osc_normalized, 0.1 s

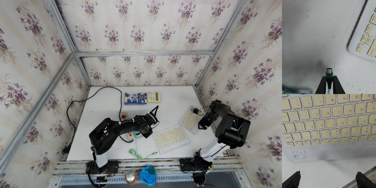R 267 -439 53, 3 6 -100, 66 -75 -2, 90. L 216 9 38, 14 -18 -97, -80 -60 -1, 9. Camera -131 71 892, 65 -3 -76, -3 -100 1

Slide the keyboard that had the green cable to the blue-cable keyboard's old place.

[0.000, -0.042, -0.009, 0.005, -0.005, 0.021, -1.00, 0.000, 0.000, 0.000, 0.000, 0.000, 0.000, 1.00]
